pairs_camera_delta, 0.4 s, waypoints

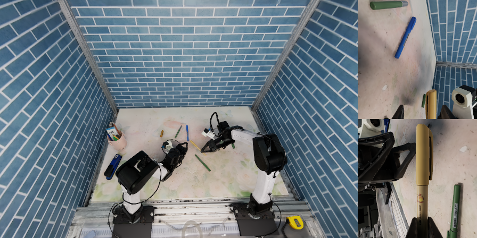R 149 194 897, -84 48 26, 42 25 87, 10. L 38 172 921, 46 -44 77, 25 -77 -59, 41. Camera 906, 0 -64 -77

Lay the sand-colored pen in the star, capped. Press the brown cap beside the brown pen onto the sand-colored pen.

R: position x=+12 y=-32 z=+28 rotation rx=+6.1 ry=+30.2 rz=+16.5 grip=-10 | L: position x=-24 y=+5 z=+17 rotation rx=-11.2 ry=-2.0 rz=+23.0 grip=+1
